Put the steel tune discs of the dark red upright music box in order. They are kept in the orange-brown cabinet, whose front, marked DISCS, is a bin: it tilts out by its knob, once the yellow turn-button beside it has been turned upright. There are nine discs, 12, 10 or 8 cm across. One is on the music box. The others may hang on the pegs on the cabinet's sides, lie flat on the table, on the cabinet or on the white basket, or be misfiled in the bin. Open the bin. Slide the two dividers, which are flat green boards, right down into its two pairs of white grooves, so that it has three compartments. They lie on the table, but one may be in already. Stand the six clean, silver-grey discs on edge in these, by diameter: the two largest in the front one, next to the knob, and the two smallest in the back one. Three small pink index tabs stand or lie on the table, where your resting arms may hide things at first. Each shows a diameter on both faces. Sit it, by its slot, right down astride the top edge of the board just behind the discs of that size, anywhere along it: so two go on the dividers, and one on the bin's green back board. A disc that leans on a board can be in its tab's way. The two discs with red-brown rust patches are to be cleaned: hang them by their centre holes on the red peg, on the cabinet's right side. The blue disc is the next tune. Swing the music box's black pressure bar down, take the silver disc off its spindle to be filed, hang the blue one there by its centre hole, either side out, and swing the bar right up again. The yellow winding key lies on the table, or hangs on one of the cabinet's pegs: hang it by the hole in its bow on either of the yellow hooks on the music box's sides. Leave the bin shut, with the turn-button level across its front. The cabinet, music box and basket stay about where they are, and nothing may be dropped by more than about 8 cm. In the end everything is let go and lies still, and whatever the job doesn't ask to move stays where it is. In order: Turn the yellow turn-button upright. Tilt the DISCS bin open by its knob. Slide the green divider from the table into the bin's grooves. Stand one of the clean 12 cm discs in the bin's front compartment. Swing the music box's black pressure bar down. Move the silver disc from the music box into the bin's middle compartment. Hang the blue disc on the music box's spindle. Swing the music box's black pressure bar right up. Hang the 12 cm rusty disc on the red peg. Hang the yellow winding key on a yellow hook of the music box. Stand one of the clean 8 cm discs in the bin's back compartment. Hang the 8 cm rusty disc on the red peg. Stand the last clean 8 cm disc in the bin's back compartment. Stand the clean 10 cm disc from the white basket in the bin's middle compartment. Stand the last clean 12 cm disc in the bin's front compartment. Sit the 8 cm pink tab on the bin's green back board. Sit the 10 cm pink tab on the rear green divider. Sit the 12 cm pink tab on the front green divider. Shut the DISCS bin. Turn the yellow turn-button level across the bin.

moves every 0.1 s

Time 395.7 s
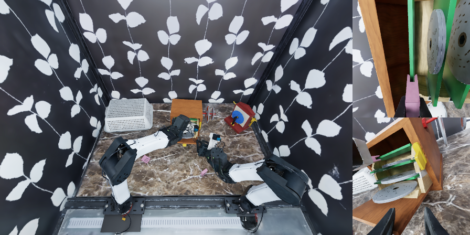C550 R538685361463526589584550520042 L506673386508550586495587450014

R500503499 L500502503
R500503499 L500502503
R500503499 L500501504
R500503499 L501502505
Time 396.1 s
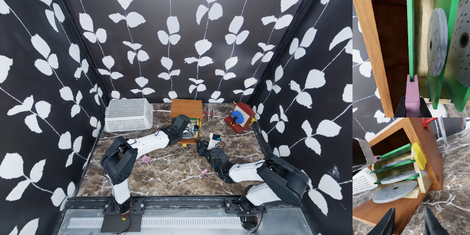C550 R538685361463526589584550520042 L506673387508550586495587450014

R500503499 L501503507
R501507498498500497500 L501505507
R501512497496499496500 L500507507
R504500501497500497500 L500505504
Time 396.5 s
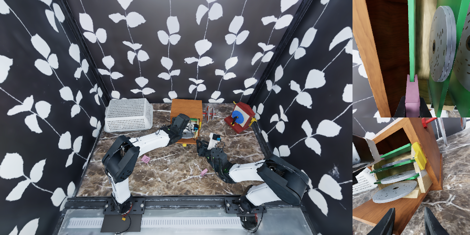C550 R538685361463526589584550520042 L506674390507550587496587451014

R506489505498501498500 L500504502
R506483499500501499500 L500502500
R504478495502500501500 L500502500
R500478496504499502500 L500502500
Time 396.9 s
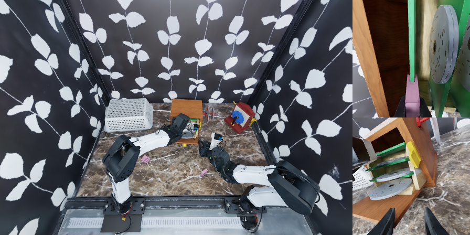C550 R541684359465532588586548517042 L506674390508550587496587451014

R498480500505500503500 L500502500
R496484503505500503500 L500502499
R495484504505500504500 L500502499
R494482504506499504500 L500502499
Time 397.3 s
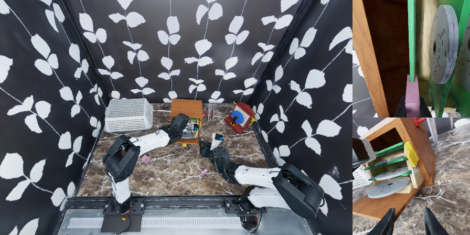C550 R542684358466533588587547516042 L506674390508550587496587451014

R494480505506499505500
R494480505506499505500 L500502499
R494481504506499505500 L500502499
R494482504506500505500 L500502499
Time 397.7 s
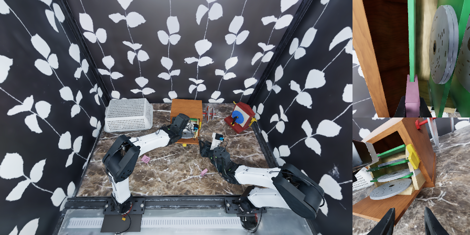C550 R542683358466531589586547517042 L506674390508550587496587451014

R495485503504500504500 L500502499
R497489503503500502500 L500502499
R499494502 L500502499
hold
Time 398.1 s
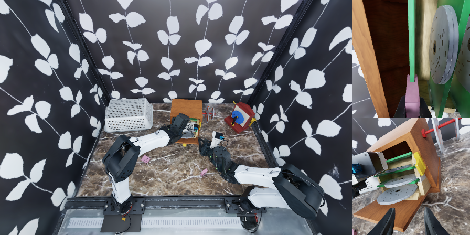C550 R540679359464527589585549519042 L506675390508550587496587451014

hold
hold
L499502499499500501514
L498503499499499501508
L498501494499499501506
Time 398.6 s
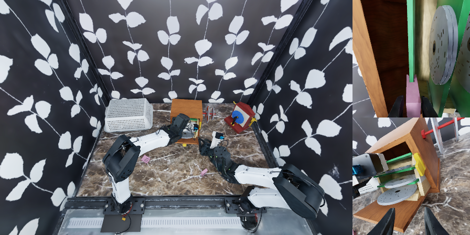C550 R541679359465527590585549519042 L506675390508550586496587451023

L498498489
L494494481498498501500
L491490474498496501500
L486485462496492497500
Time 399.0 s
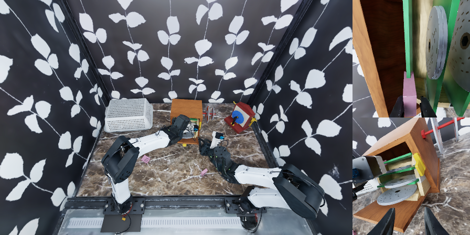C550 R541679359465527590585549519042 L506674387507550586496586450021

L482485454494488494500
L474495458491478490500
L467504466489468486500
L461510473487461483500
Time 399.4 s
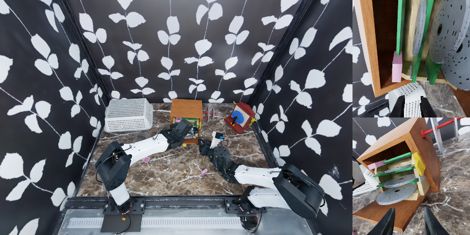C550 R541680359465527590585549519042 L502674376497558581514581443021

L462508477488458481500
L464510477488457481500
L464514476486457482500
L462515475485456483500
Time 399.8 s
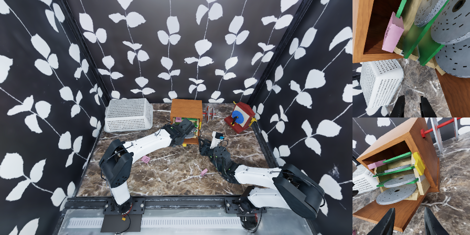C550 R541680359465527590585549519042 L495677371481570569551567446021

L463514474485456482500
L463514474485456482500
L464514473484457481500
L466514473484458481500
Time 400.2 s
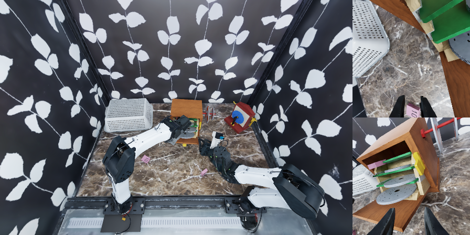C550 R541680359465527590585549519042 L486682366472583548582547466021

L468513473484458481500
L470513473483459482500
L472512473483459482500
L473512473483460482500
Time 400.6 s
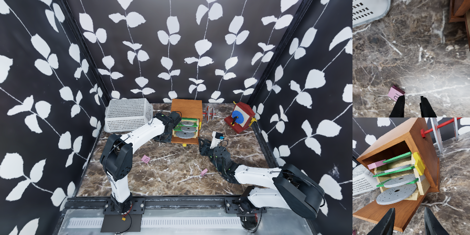C550 R541680359465527590585549519042 L477686361476594525597525498021

L473512472483460481500
L473512470482461481500
L472511467481461481500
L474507467483461481500
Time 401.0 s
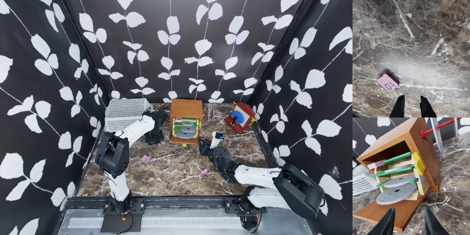C550 R541680359465527590585549519042 L468693357490599503593509535021

L476503468484462480500
L477503469484462480500
L477504472484463480500
L479504474486466483500
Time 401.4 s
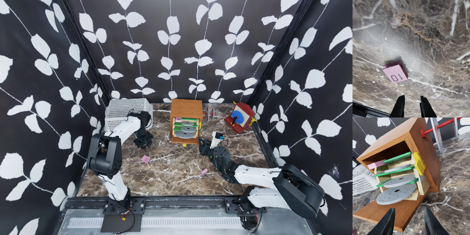C550 R541680359465527590585549519042 L458697351511599488573500569021

L482503475487470484500
L488499478490477488500
L491497481492482490500
L497494485494489494500
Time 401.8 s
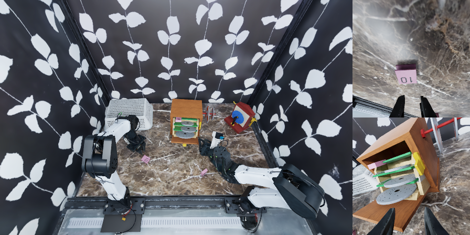C550 R541680359465527590585549519042 L452700347525596485554499584021

L500492486496494496500
L502491487497497498500
L501492487497498499500
L500492487496499500500
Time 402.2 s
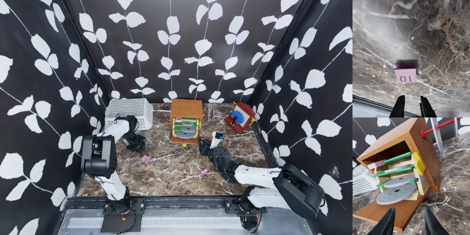C550 R541680359465527590585549519042 L453700347528595485551498586021

L500493487496499500500
L499493487496499500500
L499495489496499500500
L499498492497500500500
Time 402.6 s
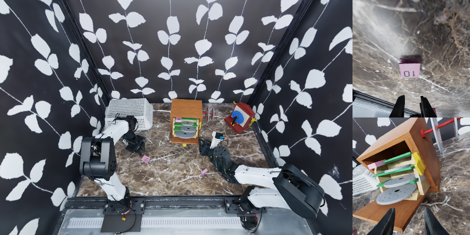C550 R541680359465527590585549519042 L453698345528595484551500586021

L499500495
L499501498
hold
hold
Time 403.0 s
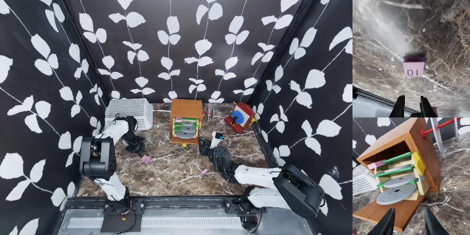C550 R541680359465527590585549519042 L453698344528594482550501586021

hold
hold
L502508505502500500539
L503515509504499500539
L505527507503499500521
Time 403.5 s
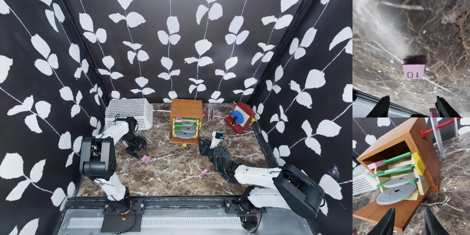C550 R541680359465527590585549519042 L453700344528594483550500586060

L506535505
L507536504
L507534504501500500500
L508526506501500500500
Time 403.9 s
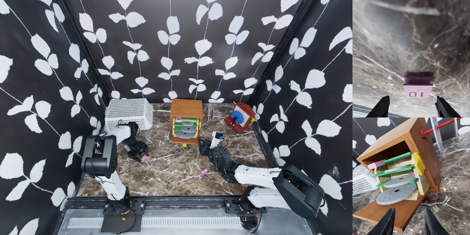C550 R541680359465527590585549519042 L453709342528594483549501587060

L507521505
L505515504
L504510503
L504507504
